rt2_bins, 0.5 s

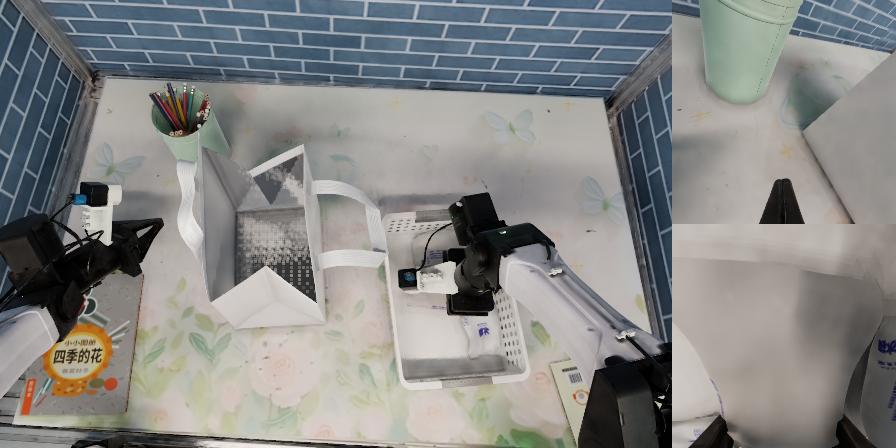R 314 -214 25, -2 2 -100, 100 5 -2, 60. L 381 315 103, 72 -50 -48, -35 -86 37, 0. Camera 147 -1 796, 34 1 -94, 6 -100 1

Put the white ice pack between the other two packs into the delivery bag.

0 124 129 196 166 115 86 107 128 128 128 128 128 128 255
